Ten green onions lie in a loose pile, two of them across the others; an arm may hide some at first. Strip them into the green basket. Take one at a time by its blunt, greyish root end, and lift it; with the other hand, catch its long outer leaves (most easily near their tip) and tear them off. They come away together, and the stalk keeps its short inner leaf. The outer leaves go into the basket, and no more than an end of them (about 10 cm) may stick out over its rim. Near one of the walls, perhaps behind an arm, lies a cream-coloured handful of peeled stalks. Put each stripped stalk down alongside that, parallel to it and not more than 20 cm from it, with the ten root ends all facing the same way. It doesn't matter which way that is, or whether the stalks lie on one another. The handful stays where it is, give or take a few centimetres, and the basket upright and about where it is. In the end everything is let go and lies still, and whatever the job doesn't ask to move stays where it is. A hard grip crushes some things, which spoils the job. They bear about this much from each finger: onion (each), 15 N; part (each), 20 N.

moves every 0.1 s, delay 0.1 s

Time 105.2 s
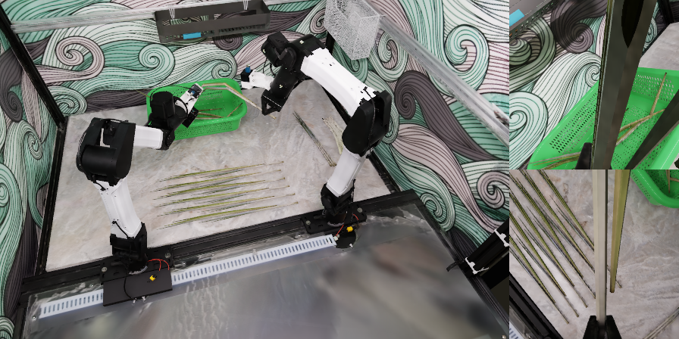C549 R507667456465593514541501591006 L448679490530517594577554466003

R503504502500501500500 L498493505502500508500
R507508504500502499500 L496482511505500515500
R509513505500503499500 L496473516509500521500
R510513505 L496469518510500524500
R510511505501502500500 L495473517510500526500
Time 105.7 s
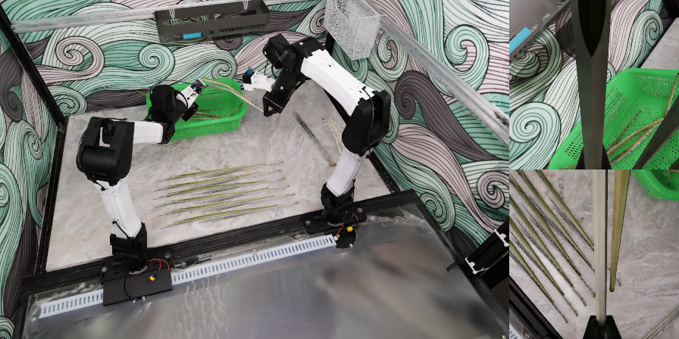C549 R510671457467594513543503590006 L448671494528514595567568470002

R510507505502502501500 L494476517509500527500
R511507504502503501500 L492477518509499528500
R511508503502503500500 L491475518509498528500
R512509502 L489473519510498527500
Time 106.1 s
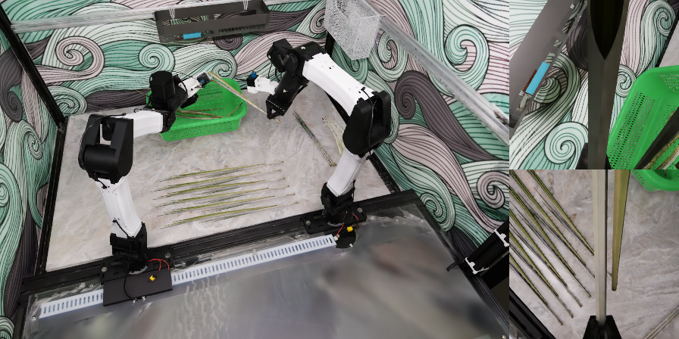C549 R512675460467593515546502589006 L448662499527511596547585477002

R513510502500502499500 L488472519510498527500
R514511501500502499500 L487471519510497527500
R512510502500502499500 L489472519510498527500
R510510502501502500500 L492474518509498527500
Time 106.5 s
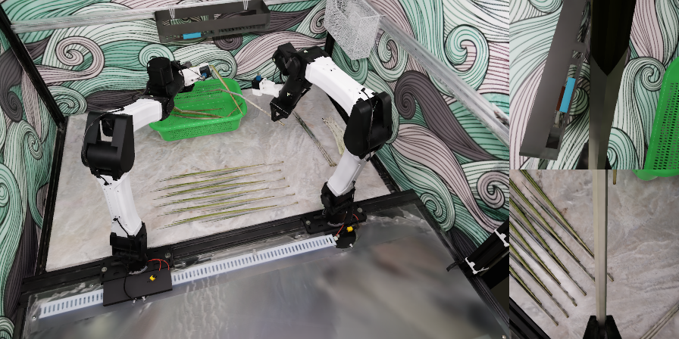C549 R516679462469594514549503587006 L446651506524505597524596489002

R510508503 L493476518509499527500
R522508503 L493488516503496521500
R533505502 L494500514498492515500
R540504501 L495509513494489511500
